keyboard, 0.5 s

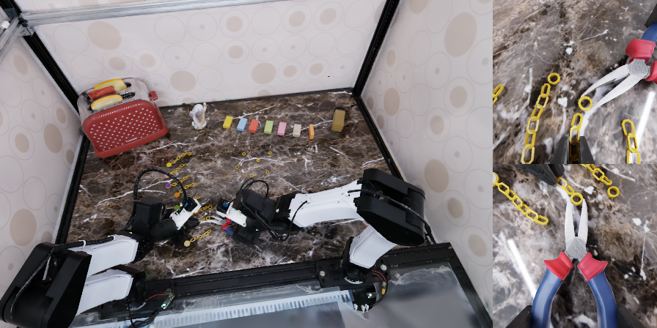R -43 827 334, -51 84 19, 37 1 93, 64. L -184 845 360, 61 64 46, 60 0 -80, 9. Camera 859, -2 82 57, 100 2 0

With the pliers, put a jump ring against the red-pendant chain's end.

R> x41 L> x1
